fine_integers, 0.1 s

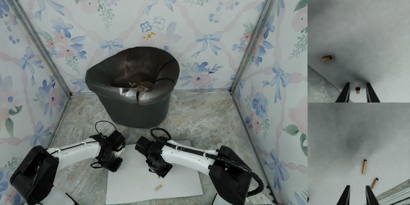R 177 -61 70, 7 3 -100, -68 -73 -7, 24. L 209 166 17, 0 0 -100, -42 -91 0, 25. Camera -115 -73 876, 66 3 -75, 0 -100 -4
17743,-6115,7008,-28762,11267,-899,2401,20888,16623,1703,30654,-6816,-33,2481

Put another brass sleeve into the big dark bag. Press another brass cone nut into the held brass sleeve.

17324,-6916,4903,-28844,12330,-221,2490,20888,16623,1703,30654,-6816,-33,2476
